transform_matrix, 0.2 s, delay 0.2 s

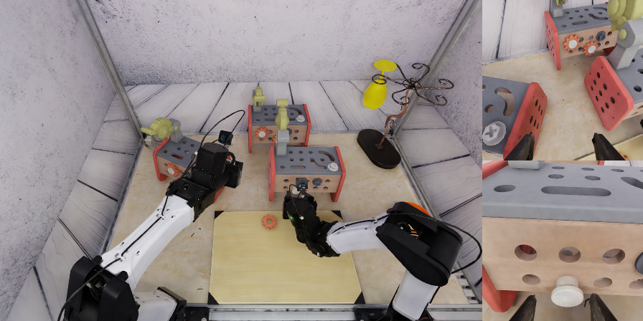R 365 -68 90, 94 1 -34, 1 -100 -1, 46. L 374 147 245, 82 -26 -52, -29 -96 1, 50. Camera -125 94 848, 65 2 -76, 1 -100 -2
right matrix: 0.341 0.012 0.940 0.365 -0.001 -1.000 0.014 -0.068 0.940 -0.006 -0.341 0.090; gripper: 0.046
left matrix: 0.497 -0.292 0.817 0.374 -0.142 -0.956 -0.256 0.147 0.856 0.011 -0.516 0.245; gripper: 0.050

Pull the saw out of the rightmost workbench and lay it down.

right matrix: 0.423 0.096 0.901 0.344 0.101 -0.993 0.058 -0.072 0.901 0.067 -0.429 0.141
left matrix: 0.545 -0.178 0.820 0.394 -0.087 -0.984 -0.156 0.110 0.834 0.013 -0.551 0.237
